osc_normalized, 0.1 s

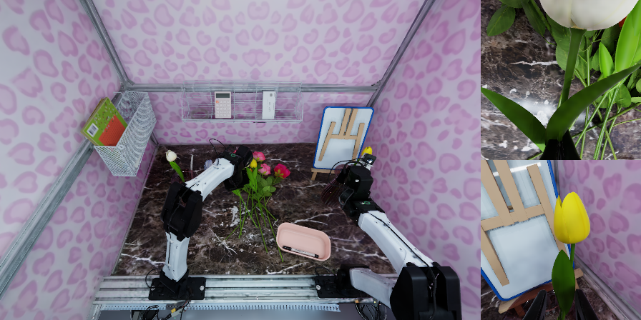R 367 -385 248, 83 -50 -26, -53 -84 -7, 26. L 378 84 106, 19 -6 -98, 25 -96 10, 3. Camera -103 68 885, 63 0 -77, -1 -100 -1

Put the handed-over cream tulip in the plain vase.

[-0.071, 0.080, 0.032, 0.000, -0.007, 0.062, 0.41, -0.001, -0.041, 0.086, -0.034, -0.123, -0.088, 1.00]
